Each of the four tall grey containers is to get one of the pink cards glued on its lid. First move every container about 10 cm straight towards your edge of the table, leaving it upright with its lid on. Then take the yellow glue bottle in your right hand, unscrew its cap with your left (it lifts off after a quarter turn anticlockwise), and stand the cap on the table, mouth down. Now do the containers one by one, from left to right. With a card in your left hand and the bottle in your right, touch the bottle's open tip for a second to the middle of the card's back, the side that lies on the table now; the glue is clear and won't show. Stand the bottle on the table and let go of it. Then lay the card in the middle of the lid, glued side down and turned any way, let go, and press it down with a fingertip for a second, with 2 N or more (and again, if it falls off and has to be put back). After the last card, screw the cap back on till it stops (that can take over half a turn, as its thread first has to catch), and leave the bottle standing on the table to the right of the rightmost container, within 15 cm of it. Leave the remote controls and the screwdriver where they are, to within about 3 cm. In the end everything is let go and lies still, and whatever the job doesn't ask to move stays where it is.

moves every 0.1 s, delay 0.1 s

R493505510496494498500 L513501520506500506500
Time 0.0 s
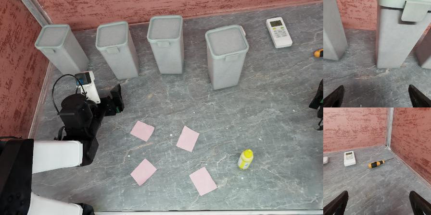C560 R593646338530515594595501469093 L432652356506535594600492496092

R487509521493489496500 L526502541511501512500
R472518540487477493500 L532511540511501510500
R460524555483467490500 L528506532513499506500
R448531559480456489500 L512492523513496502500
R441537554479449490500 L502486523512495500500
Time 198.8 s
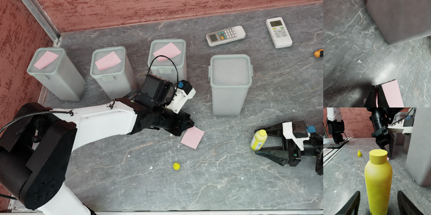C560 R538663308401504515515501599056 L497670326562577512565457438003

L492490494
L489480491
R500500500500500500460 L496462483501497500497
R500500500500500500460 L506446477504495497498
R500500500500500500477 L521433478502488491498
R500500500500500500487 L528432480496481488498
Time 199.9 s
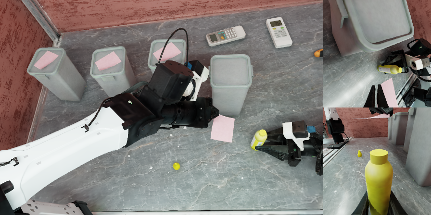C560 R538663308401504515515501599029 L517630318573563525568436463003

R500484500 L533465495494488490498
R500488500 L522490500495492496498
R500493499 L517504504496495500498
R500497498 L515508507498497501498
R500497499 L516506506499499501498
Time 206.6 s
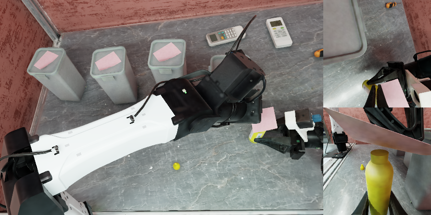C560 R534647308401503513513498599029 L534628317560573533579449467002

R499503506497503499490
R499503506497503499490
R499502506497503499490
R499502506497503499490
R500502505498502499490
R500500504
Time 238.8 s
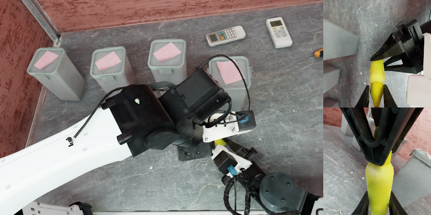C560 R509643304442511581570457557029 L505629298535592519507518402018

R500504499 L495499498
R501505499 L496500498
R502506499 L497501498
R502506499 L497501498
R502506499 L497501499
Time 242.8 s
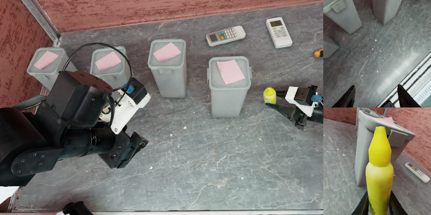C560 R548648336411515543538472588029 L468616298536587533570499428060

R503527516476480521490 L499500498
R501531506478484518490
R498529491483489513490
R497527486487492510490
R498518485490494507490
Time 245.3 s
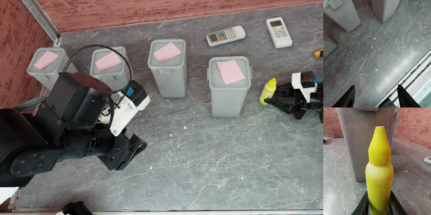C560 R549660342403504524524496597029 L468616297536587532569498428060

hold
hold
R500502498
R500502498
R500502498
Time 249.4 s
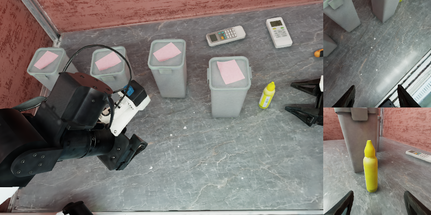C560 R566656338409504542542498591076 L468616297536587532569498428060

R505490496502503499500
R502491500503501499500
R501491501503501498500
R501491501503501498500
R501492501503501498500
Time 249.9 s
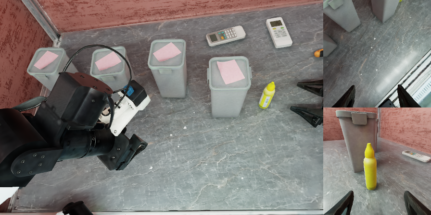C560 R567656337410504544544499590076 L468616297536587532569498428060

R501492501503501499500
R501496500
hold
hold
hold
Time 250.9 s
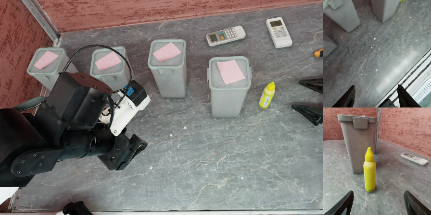C560 R567653337410503544544495590076 L468616297536587532569498428060

hold
hold
hold
hold
hold
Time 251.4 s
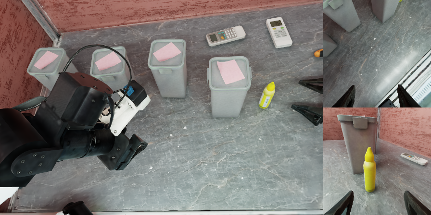C560 R567653337410503544544495590076 L468616297536587532569498428060

hold
hold
hold
hold
hold
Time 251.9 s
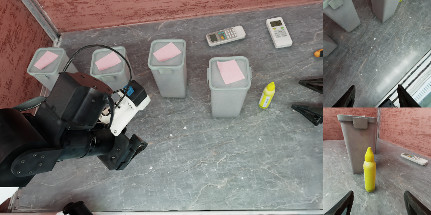C560 R567653337410503544544495590076 L468616297536587532569498428060

done
